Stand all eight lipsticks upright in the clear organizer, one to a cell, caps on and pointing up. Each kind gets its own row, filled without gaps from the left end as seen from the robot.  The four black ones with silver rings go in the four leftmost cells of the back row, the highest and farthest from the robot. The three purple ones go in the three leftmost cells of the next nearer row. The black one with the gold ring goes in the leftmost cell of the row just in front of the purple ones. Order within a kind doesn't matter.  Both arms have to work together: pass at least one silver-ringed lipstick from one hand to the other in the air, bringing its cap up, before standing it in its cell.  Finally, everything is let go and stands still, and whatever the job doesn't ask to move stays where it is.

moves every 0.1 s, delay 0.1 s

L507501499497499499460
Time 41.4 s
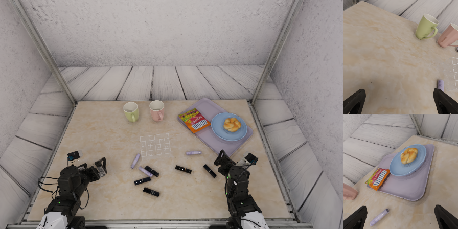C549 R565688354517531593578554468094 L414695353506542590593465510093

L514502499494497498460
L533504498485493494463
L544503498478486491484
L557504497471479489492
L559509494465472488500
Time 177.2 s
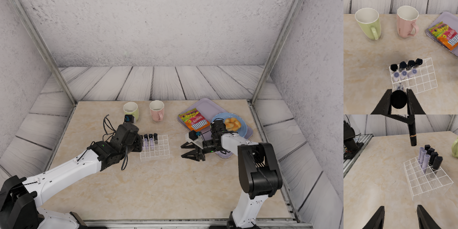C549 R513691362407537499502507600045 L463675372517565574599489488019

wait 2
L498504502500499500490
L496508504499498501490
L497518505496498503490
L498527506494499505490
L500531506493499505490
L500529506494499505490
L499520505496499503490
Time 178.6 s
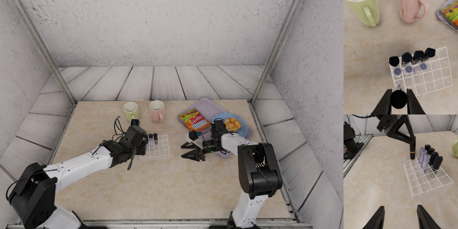C549 R513691362407537499502507600045 L464688374510573568599496490019

L498500502
L498500502
L498501502
L498501501
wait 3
L501500501
L502500502
L502500502
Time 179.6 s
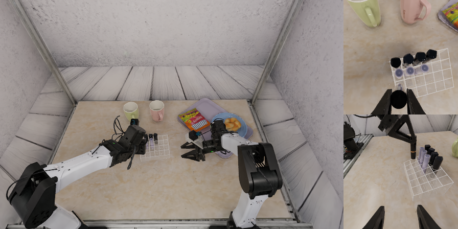C549 R513691362407537499502507600045 L463688374510573568599496490019

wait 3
L500502500
L501503500499499499490
L501505500
L501507500
L501507500499500500490
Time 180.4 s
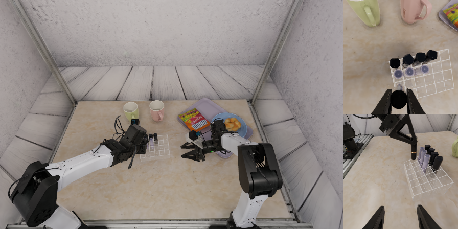C549 R513691362407537499502507600045 L464689375509574567600495491019

L501507500
L501508501498500501490
L502509502
L502510502498500501490
L502509501
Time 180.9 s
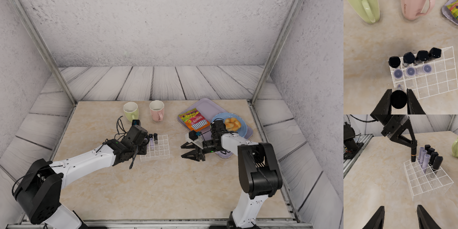C549 R513691362407537499502507600045 L464692375508576565600497492019

L502506501499501500490
L502506502
L502507502499501501490
L503507502
L503508501
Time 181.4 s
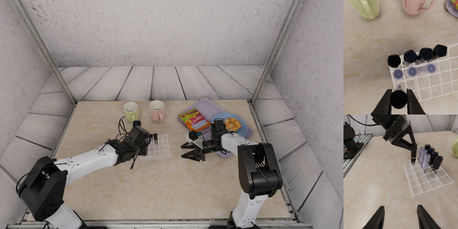C549 R513691362407537499502507600045 L464695375507577563600498492019

L503508501500502501490
L503507501
L503509501499502502490
L502510501
L502510500
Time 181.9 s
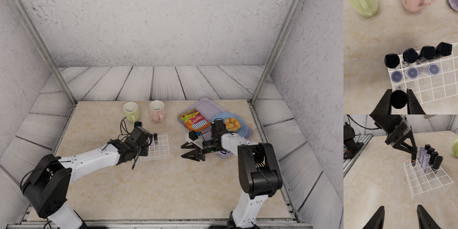C549 R513691362407537499502507600045 L464698376506578562600500492019

L502505501
L502502501
L502502500
L502502500
L502502500
L502502500
L501502500
L501502500
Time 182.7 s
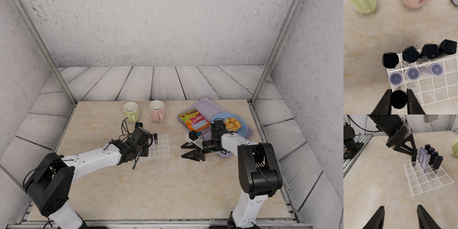C549 R513691362407537499502508600045 L464699376506578562600500491019

L501502499
L500502499
L500502498
L500502498
hold
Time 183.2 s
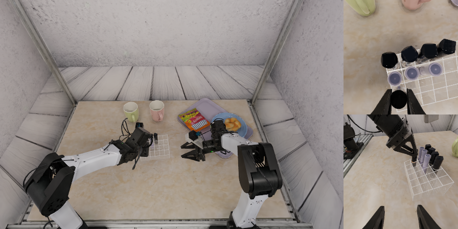C549 R513691362407537499502508600045 L465699376506578563600500490019

hold
hold
L499500499499500500528
L499499499499500500528
L500487499502500498520
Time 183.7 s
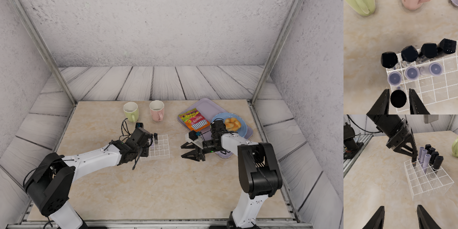C549 R513691362407537499502508600045 L465699376506578563600500490046

L500476499504500496500
L497468497506499495500
L493461496508499494500
L481467489506497495500
L470477483504494497500
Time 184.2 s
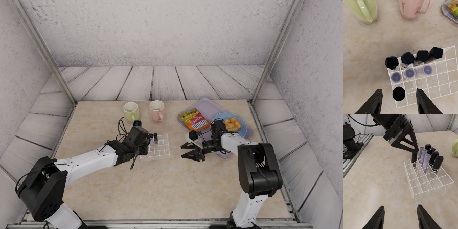C549 R513691362407537499502508600045 L464691375510573568599496490046

L461485480502492498500
L457488479502491499500
L464489483502492499500
L472491487501493499500
L483493493501495500500
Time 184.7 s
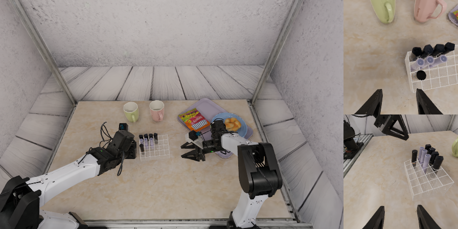C549 R513691362407537499502508600045 L452687369507571570600493496046

L489496495500496500500
L492497496500496500500
L492496497500497500500
L493496497500497500500
L493496497
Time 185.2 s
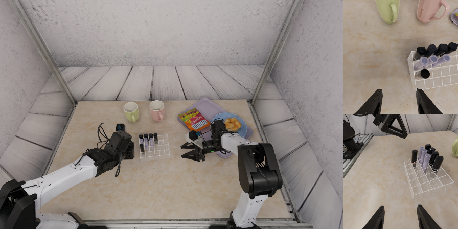C549 R513691362407537499502508600045 L450687368506571570600494498046

L494496498
L495497499
L497499500
hold
hold
